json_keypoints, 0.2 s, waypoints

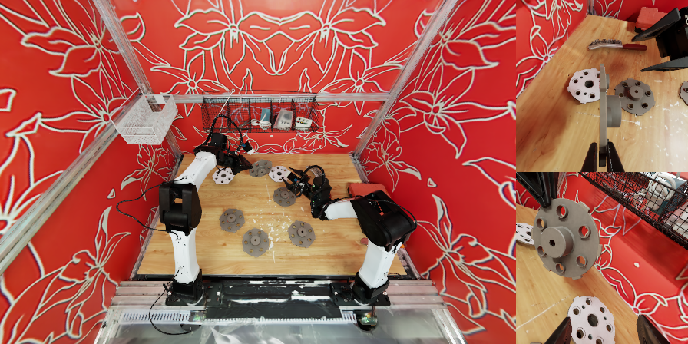R 456 -75 160, 79 61 -7, 54 -63 56, 57. L 482 108 192, 25 -78 -57, -95 -31 1, 6. Camera -60 64 791, 64 1 -76, 0 -100 -1
{"right": {"points": [361.9, -148.5, 168.9, 435.3, -50.6, 138.7, 477.0, -98.9, 181.6]}, "left": {"points": [452.7, 202.1, 260.7, 470.2, 104.0, 192.5, 494.6, 111.9, 192.3]}}

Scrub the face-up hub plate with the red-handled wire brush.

{"right": {"points": [356.9, -179.3, 161.5, 434.6, -88.1, 123.1, 476.7, -141.2, 157.0]}, "left": {"points": [439.1, 201.3, 295.4, 469.1, 110.4, 222.4, 488.0, 115.5, 226.6]}}
